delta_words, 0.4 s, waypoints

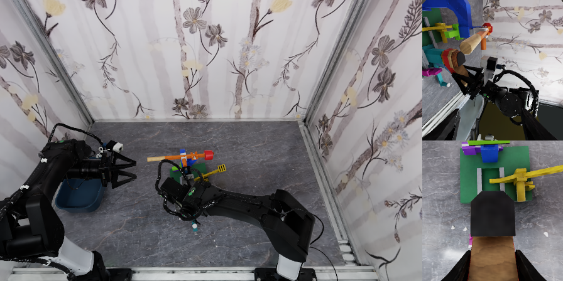R -78 788 370, -9 87 49, 98 0 18, 47. L -258 636 399, 97 23 11, 22 -97 7, 69. Camera 903, 0 77 64, 100 0 0

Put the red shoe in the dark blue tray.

R up 17 away 1 tipaway 1 tipleft 1 close 44 L right 0 open 1
